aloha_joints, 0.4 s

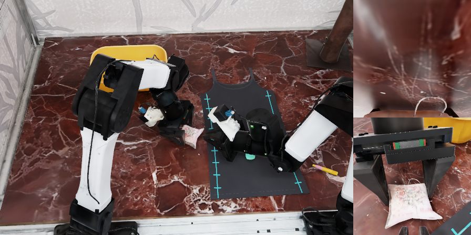R joints 47 105 24 55 -9 -4, 259 8 44, 50 76 -41, 83 -55 -1, 13. L joints -29 115 74 -47 22 -96, 291 73 14, -15 -34 -93, 92 -40 0, 60. Camera -315 130 883, 61 -3 -79, -5 -100 0
[-0.499, 2.003, 1.297, -0.818, 0.380, -1.682, 0.64, 0.817, 1.825, 0.427, 0.958, -0.164, -0.071, 0.14]

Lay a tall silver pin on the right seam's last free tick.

[-0.499, 2.006, 1.298, -0.826, 0.381, -1.682, 0.45, 0.833, 1.874, 0.486, 0.949, -0.146, -0.064, 0.13]
